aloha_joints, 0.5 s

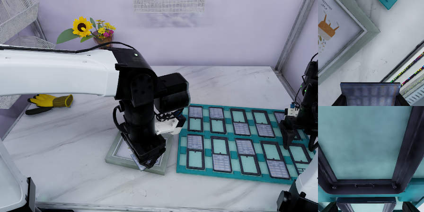R joints -26 116 77 -69 6 -20, 250 -446 22, -34 3 -94, -9 -100 0, 69. L joints -64 98 81 -73 0 -10, 132 28 126, -1 1 -100, -81 -58 0, 51. Camera -148 -32 558, 73 5 -68, 5 -100 -2
[-1.120, 1.715, 1.410, -1.278, -0.006, -0.178, 0.54, -0.447, 2.026, 1.337, -1.203, 0.111, -0.342, 0.73]

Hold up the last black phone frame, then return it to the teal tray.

[-1.150, 1.759, 1.449, -1.274, -0.008, 0.086, 0.50, -0.445, 2.019, 1.343, -1.217, 0.111, -0.341, 0.42]
